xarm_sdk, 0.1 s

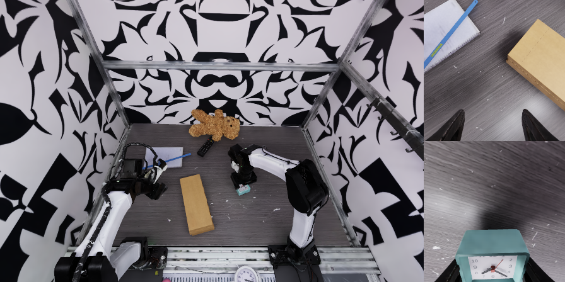R 290 -125 48, -5 -3 -100, 33 -94 1, 60. L 256 251 130, 46 -33 -83, -58 -82 0, 66. Camera -123 53 885, 64 -4 -77, -2 -100 3
right.set_servo_cartesian([290.1, -125.2, 48.3, 179.4, 3.1, 19.5])
right.set_gripper_position(540)
left.set_servo_cartesian([256.2, 250.7, 129.7, 180.0, -34.3, -35.4])
left.set_gripper_position(596)

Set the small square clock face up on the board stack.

right.set_servo_cartesian([292.2, -122.9, 65.0, 179.6, 0.9, 19.5])
right.set_gripper_position(445)
left.set_servo_cartesian([256.2, 250.7, 130.0, 180.0, -34.3, -35.4])
left.set_gripper_position(601)
